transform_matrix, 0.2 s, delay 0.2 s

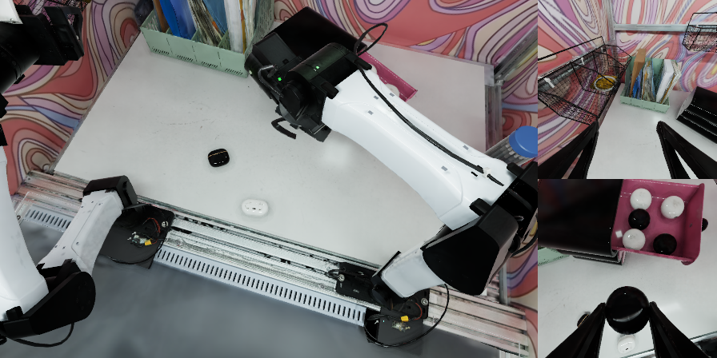R 261 -57 212, 55 -9 -83, -32 -94 -11, 50. L 198 362 387, 93 23 -27, 24 -97 0, 72. Camera -96 -66 696, 38 10 -92, 28 -96 0
right matrix: 0.770 -0.318 0.553 0.261 -0.322 -0.942 -0.094 -0.057 0.551 -0.106 -0.828 0.212; gripper: 0.050
left matrix: 0.265 0.242 0.933 0.198 0.069 -0.970 0.232 0.362 0.962 0.003 -0.273 0.387; gripper: 0.072

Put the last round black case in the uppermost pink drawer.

right matrix: 0.768 -0.385 0.512 0.295 -0.347 -0.922 -0.172 -0.093 0.539 -0.046 -0.841 0.217; gripper: 0.026
left matrix: 0.266 0.244 0.933 0.198 0.070 -0.970 0.233 0.362 0.961 0.004 -0.275 0.387
